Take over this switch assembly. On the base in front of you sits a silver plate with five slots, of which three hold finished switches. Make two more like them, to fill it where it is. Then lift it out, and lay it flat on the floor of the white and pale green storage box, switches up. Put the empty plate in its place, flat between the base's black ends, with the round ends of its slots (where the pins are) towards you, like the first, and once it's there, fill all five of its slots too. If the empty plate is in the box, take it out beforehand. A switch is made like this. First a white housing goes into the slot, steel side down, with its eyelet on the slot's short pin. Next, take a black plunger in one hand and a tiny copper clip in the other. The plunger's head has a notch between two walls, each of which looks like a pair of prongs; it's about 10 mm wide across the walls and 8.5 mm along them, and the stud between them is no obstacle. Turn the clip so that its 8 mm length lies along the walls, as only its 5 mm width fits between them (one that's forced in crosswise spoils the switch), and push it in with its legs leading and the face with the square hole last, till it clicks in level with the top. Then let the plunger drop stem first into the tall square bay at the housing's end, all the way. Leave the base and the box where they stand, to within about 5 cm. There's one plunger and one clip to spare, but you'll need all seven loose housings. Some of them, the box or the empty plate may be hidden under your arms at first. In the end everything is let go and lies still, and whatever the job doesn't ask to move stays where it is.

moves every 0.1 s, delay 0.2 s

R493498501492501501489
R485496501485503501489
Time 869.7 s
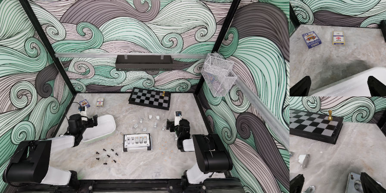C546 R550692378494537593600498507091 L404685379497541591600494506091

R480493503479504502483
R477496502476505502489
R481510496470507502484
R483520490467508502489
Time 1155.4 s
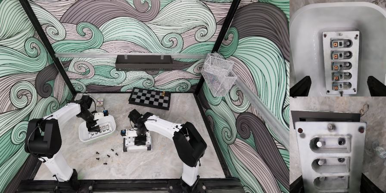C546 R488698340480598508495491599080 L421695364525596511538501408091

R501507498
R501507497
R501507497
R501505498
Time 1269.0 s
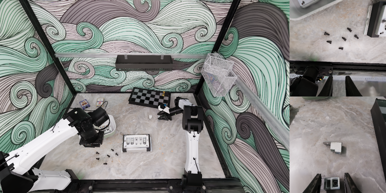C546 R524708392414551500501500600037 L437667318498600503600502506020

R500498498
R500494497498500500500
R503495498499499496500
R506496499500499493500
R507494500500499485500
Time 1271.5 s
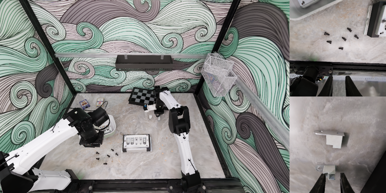C546 R524706392495600499501501600024 L437667318498600503600502506020

R505496502502500495500
R504496502502500496500
R502496502
R500496501
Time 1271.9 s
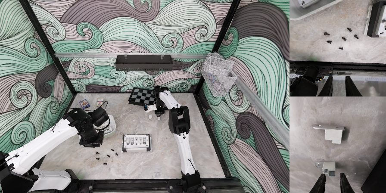C546 R526706393499600500502500600024 L437667318498600503600502506020

R499497501
R498498500
R498498500
R497498500
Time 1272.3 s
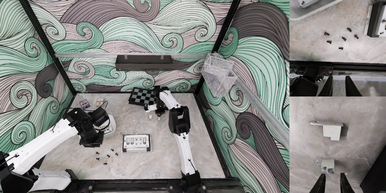C546 R526705393501600501502499600024 L437667318498600503600502506020

R498498500
R498498500
R499498500
hold
hold
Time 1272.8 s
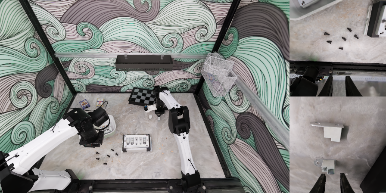C546 R526705393501600501501499600024 L437667318498600503600502506020

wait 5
R502499499500499501500
R504500499500498500500
R506501498
R507501499500497500500
R507504500500497500500
R505506501
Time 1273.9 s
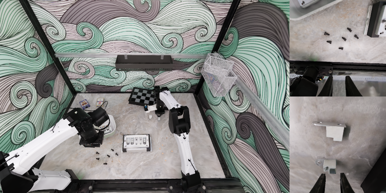C546 R526706392501600500500500600024 L437667318498600503600502506020

R504507501
R503507502
R503507503
R503506503
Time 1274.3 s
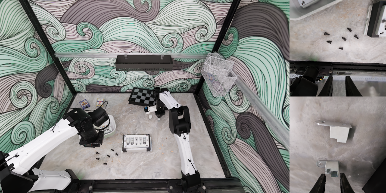C546 R526708391501600500498500600024 L437667318498600503600502506020

R504505502
R503502502
R503502502
R504501502
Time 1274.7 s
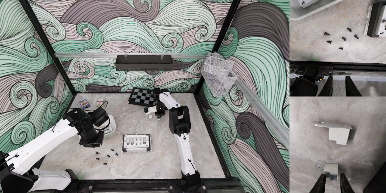C546 R526709392501600500498500600024 L437667318498600503600502506020

R504502501
R504502501
R504502501
R503502500
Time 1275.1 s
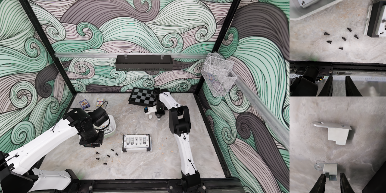C546 R526709392500600501497499600024 L437667318498600503600502506020

R502501500
hold
hold
hold
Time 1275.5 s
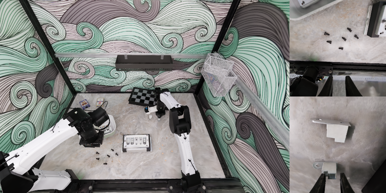C546 R527709392501600501497499600024 L437667318498600503600502506020

R500502500
R500502500
R500502500
R500502500
R500502500
R500502500
R500502500
R500502500
R500502500
R500502500
R500502500
R500502500
R500502500
hold
hold
R500502500
R500503500
R500503500
R500503500
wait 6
R500501499499500500476
R500501499499500500476
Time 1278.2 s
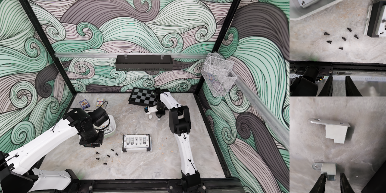C546 R527709392500600501497499600024 L437667318498600503600502506020

R500501499499500500488
R500501499499500500488
R500501499499500500488
R500498495498500501490
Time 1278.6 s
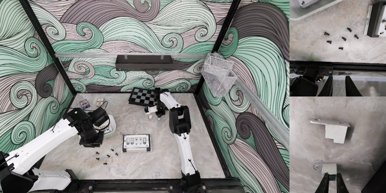C546 R527709392500600500498500600013 L437667318498600503600502506020

R500495491496500501490
R493483486496500503490
R487471481497500504490
R476458475499500506490
R468445471502501508490
R462441466503501508490
R460445465503501509490
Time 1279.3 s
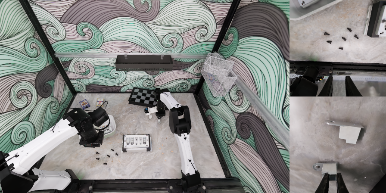C546 R525706386498600494499506600013 L437667318498600503600502506020

R465457467502501508490
R468467466501502507490
R468470466501502507490
R467469467502502507490
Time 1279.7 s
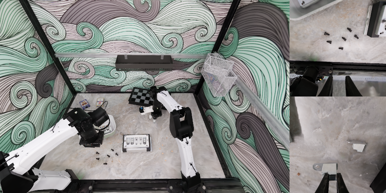C546 R514694375492599494498506600013 L437667318498600503600502506020

R465468469504502508490
R464469469504502508490
R465472470504502508490
R466475468503502508490
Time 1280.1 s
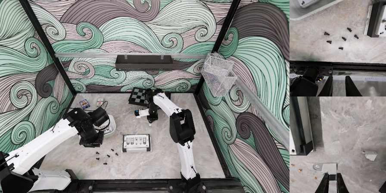C546 R505689364488599493498507600013 L437667318498600503600502506020

R469479464502502507490
R471480464502503506490
R470483466503503507490
R470486471503503508490
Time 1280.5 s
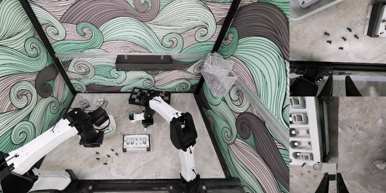C546 R497687352486599491498509600013 L437667318498600503600502506020

R473488475503503508490
R475488481504503508490
R480487486504502507490
R483489490504502507490
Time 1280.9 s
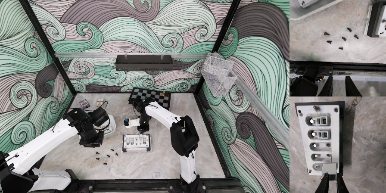C546 R492688344484598489499511599013 L437667318498600503600502506020

R486491493504501507490
R488493493504501507490
R488492494504500507490
R487491494505500507490
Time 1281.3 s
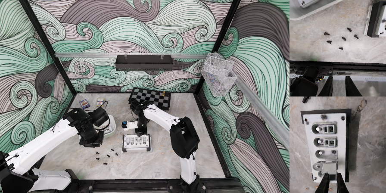C546 R490690342483598489501511599013 L437667318498600503600502506020

R487490495505500507490
R487490494505500507490
R488488496504500507490
R489486497504500507490
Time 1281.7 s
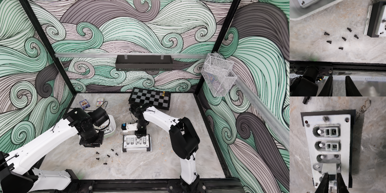C546 R488693340482598489501511599013 L437667318498600503600502506020

R490484499504499506490
R492484498504499506490
R492485498504499505490
R492485498504499505490
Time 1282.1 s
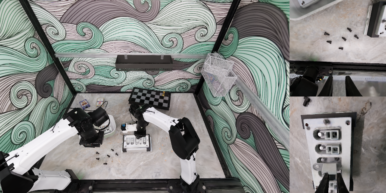C546 R488693340481598489501511599013 L437667318498600503600502506020

R493486498504499505490
R496491498502500503490
R499497499
hold
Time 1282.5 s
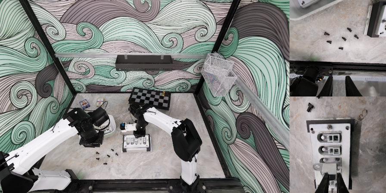C546 R486689340476597493500507600013 L437667318498600503600502506020

R500503500
R500503500
R500502500
R500503500
R501503500
R501502500
R501502500
R500502500
R500502500
R501505501
R501509502
R501509502
R501509503
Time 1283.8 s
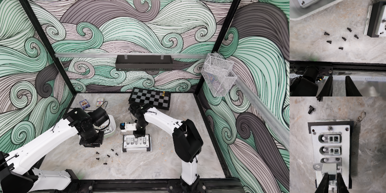C546 R486689340476597493500507600013 L437667318498600503600502506020

R501508505
R501508505
R502509505500501501490
R502510505
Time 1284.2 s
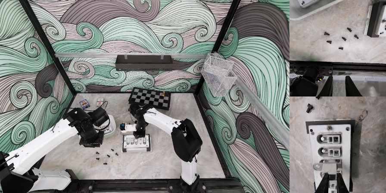C546 R486691340476597492500508600013 L437667318498600503600502506020

R501508505
R500505505
R501503504
R502502503
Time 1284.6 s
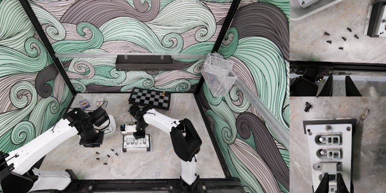C546 R485694340476597492500508600013 L437667318498600503600502506020

R502502503
R502501503
R502501502
hold
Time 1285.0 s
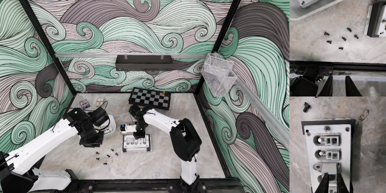C546 R486694340475597492501508600013 L437667318498600503600502506020

hold
hold
hold
R502501502
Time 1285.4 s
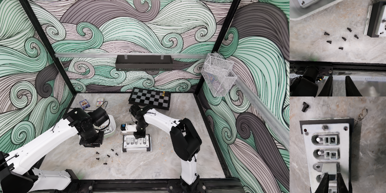C546 R486694341475597493501508600013 L437667318498600503600502506020

R504501504
R505501505
R504500504
R503499502
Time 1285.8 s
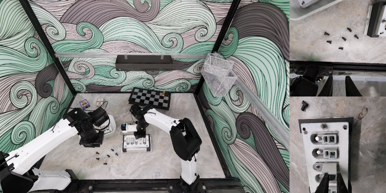C546 R486694341475596492501508600013 L437667318498600503600502506020

R502501502
R501503501
R501505501
R500507501
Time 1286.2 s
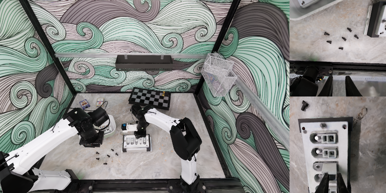C546 R486694341474596492500509600013 L437667318498600503600502506020

R501506501
R501503501
hold
hold
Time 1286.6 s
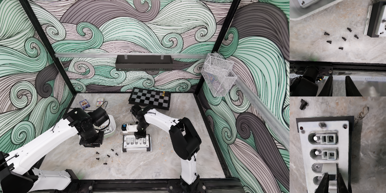C546 R486696341474596491500509600013 L437667318498600503600502506020

hold
R500501501504500494490
R499502500506499489490
R499503501507499484490
R499503501508499481490
R499502502508500481490
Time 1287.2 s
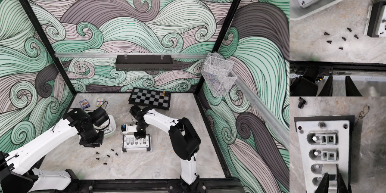C546 R486697341480598494499506600013 L437667318498600503600502506020

R499502501509501481490
R500502502507501486490
R501501502505502491490
R502501502503502495490
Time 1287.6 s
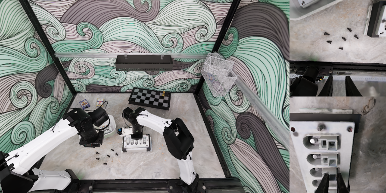C546 R485698341497600501497499600013 L437667318498600503600502506020

R502501502502502496490
R501501502502501497490
R501501502502501497490
R501501502502501497490
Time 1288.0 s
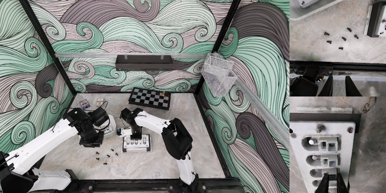C546 R485698341498600502498498600013 L437667318498600503600502506020

R501501502
R501501502
R501501502
R501501502
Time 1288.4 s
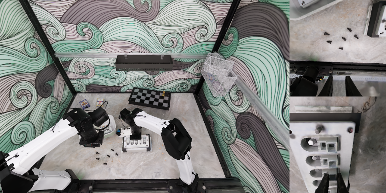C546 R485698341500600503499497600013 L437667318498600503600502506020

R501501502
R501501502
R500500500
hold
R500500500500500500514
R500500500500500500507
R500500500500500500505
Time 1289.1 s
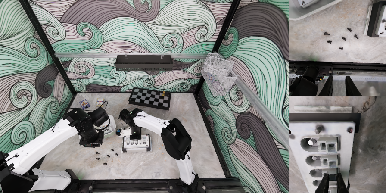C546 R486698341501600504499496600018 L437667318498600503600502506020

R498498498
R498498498
R498498498
R498498498
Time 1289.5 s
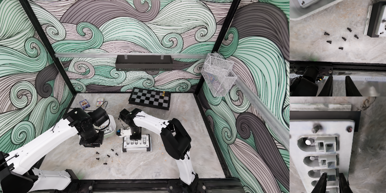C546 R486698341502600504499496600020 L437667318498600503600502506020

R500493496498500501500
R502487495498500500500
R503482495
R502478496
R494476499499500504500
R487474501500499508500
R493475513500500514500
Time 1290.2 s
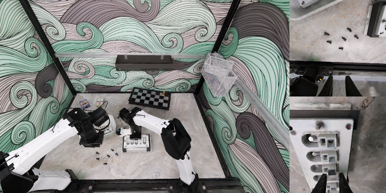C546 R486695341503600504499497600020 L437667318498600503600502506020

R502477522499500520500
R512479531499501523505
R516477536501500526505
R510478528502498523500
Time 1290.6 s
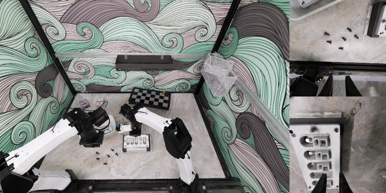C546 R486692348492600503503498600022 L437667318498600503600502506020

R507481525503496522500
R508483526503496522500
R509484524503496520500
R513485528504497520507
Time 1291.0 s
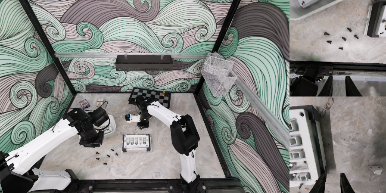C546 R494690360474596503508499600024 L437667318498600503600502506020

R513489529504497521507
R510492527503497520500
R511498528502497519500
R511503529502497519500
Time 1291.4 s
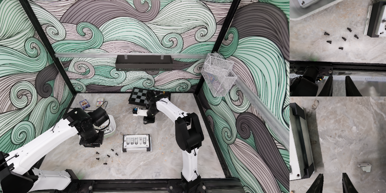C546 R500688370461592507511497599030 L437667318498600503600502506020

R508501528503497519500
R508499532505497521505
R506498535506497524505
R503497531506497523500
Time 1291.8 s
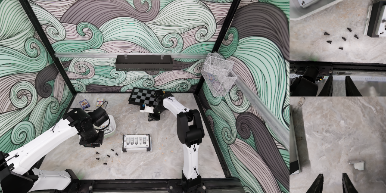C546 R507694378450587506514501599033 L437667318498600503600502506020

R502502527506498522500
R499502522506497521500
R497502520506497520500
R498501518506497519500
